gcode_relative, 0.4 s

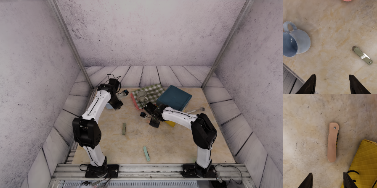R 307 -42 83, 26 1 -97, 90 -37 24, 47. L 383 237 198, 26 -3 -97, -72 -68 -17, 48. Camera -129 57 903, 66 0 -75, 0 -100 0

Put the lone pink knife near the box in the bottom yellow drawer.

T1 G91 G1 X38.0 Y-1.7 Z-2.2 A1.9 B2.0 C-4.1 S47.5
T2 G91 G1 X0.0 Y0.0 Z0.0 A0.0 B0.0 C0.0 S49.4
